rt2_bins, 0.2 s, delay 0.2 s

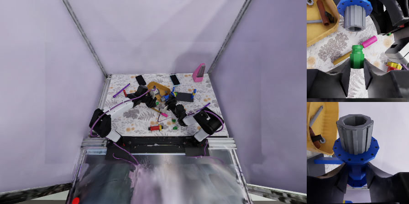R 350 -107 159, 87 50 -5, 4 3 100, 34. L 281 17 152, 25 -74 -62, -88 -44 16, 27. Camera -174 11 958, 51 2 -86, 1 -100 -2

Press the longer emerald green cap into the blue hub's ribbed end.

0 128 128 128 128 128 128 255 131 124 128 128 128 127 255
